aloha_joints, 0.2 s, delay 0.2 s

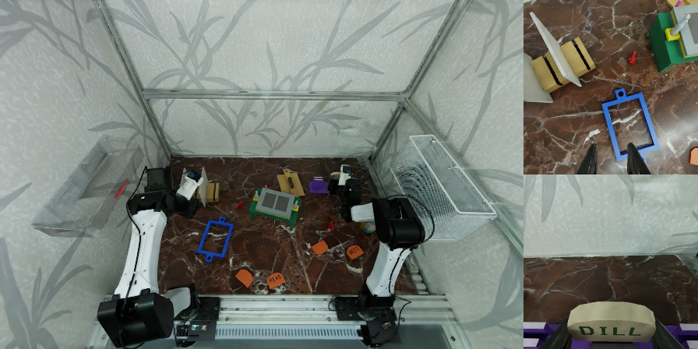R joints 1 115 50 50 4 1, 518 -303 103, 96 -4 -26, -4 -100 0, 63. L joints 11 69 70 -61 19 31, 288 294 232, 51 -25 -82, -44 -90 0, 24. Camera -115 62 886, 64 -1 -77, 0 -100 1
[0.198, 1.206, 1.224, -1.064, 0.331, 0.536, 0.26, 0.023, 2.002, 0.868, 0.867, 0.062, 0.013, 0.67]

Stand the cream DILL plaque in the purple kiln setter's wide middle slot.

[0.198, 1.206, 1.224, -1.064, 0.331, 0.536, 0.26, 0.022, 2.056, 0.859, 0.926, 0.061, 0.014, 0.25]
